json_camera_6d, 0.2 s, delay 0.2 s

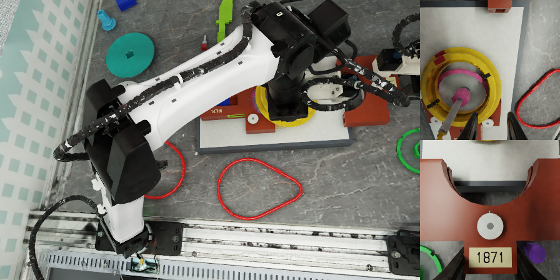R 385 -110 661, -34 29 90, 0 -95 31, 50. L 155 -62 626, 27 28 92, -1 96 -29, 29. Camera 712, -20 -31 -93
{"right": {"position": [0.385, -0.110, 0.661], "rotation": [-0.940, -0.106, -0.323, 0.002, -0.952, 0.307], "gripper": 0.050}, "left": {"position": [0.155, -0.062, 0.626], "rotation": [0.964, -0.074, -0.257, -0.005, 0.956, -0.294], "gripper": 0.029}}

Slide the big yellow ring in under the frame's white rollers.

{"right": {"position": [0.385, -0.110, 0.661], "rotation": [-0.941, -0.104, -0.323, 0.000, -0.952, 0.307], "gripper": 0.010}, "left": {"position": [0.163, -0.058, 0.646], "rotation": [0.962, -0.062, -0.266, -0.023, 0.953, -0.302], "gripper": 0.029}}
